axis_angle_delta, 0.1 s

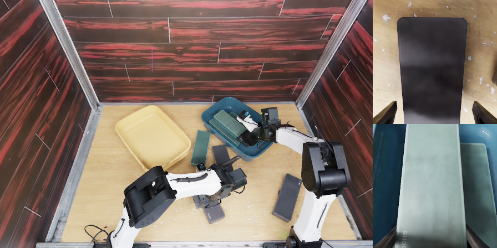R 477 -200 69, 50 41 -76, 64 -77 1, 68. L 204 -16 35, 25 11 -96, 37 -93 -1, 91. Camera -123 70 896, 63 0 -78, -1 -100 0

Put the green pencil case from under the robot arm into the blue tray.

right position: -0.3 0.0 -2.4; rotation: -0.05 0.98 0.20 0.9; gripper: 5.6
left position: -0.1 0.1 -1.3; rotation: -0.89 0.41 -0.20 0.1; gripper: 9.2
